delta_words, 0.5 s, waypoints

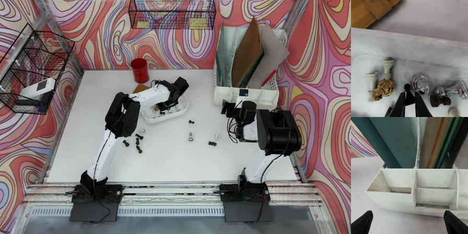R 277 782 610, -6 32 94, 99 11 3, 90. L -72 841 643, -26 86 45, 87 2 49, 15. Camera 879, -1 83 56, 100 1 0

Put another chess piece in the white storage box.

R right 0 L left 4 up 27 near 6 tipaway 0 open 15
